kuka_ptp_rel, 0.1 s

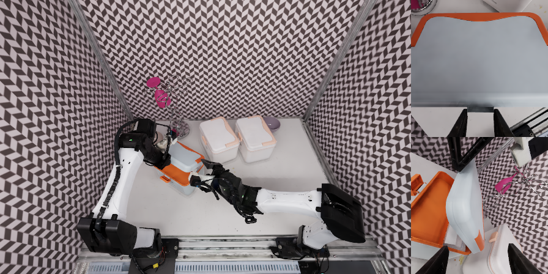R joints 66 92 51 27 24 -45, 255 102 219, 73 65 -21, 55 -38 75, 65. L joints -4 79 84 -76 10 29, 286 252 232, 30 -20 -93, -57 -82 -1, 31. Camera -109 62 878, 63 2 -78, 0 -100 -3

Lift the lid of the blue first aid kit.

R: GRIP(66.2)
L: PTP_REL {A1 -0.19, A2 0.36, A3 0.75, A4 -0.16, A5 0.04, A6 -0.23}
L: GRIP(26.3)
